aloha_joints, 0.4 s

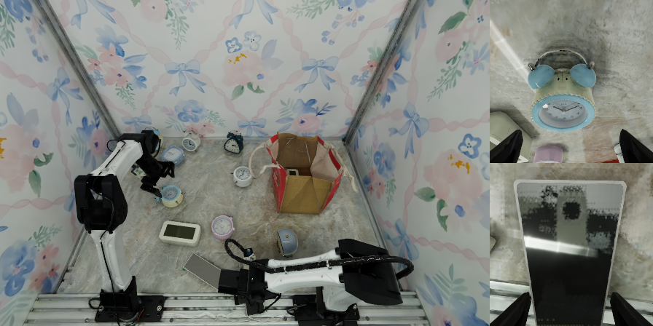R joints 84 85 44 -47 6 73, 45 -77 21, 11 3 -99, 17 -99 -1, 78. L joints -1 123 107 -75 13 -71, 410 261 87, -3 -22 -98, 94 -34 4, 91. Camera -115 -43 877, 63 -1 -78, -1 -100 1
[-0.020, 2.144, 1.875, -1.317, 0.220, -1.246, 0.99, 1.461, 1.487, 0.772, -0.812, 0.110, 1.282, 0.85]

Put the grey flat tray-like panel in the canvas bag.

[-0.020, 2.137, 1.864, -1.359, 0.235, -1.260, 1.00, 1.461, 1.487, 0.772, -0.812, 0.110, 1.282, 0.84]
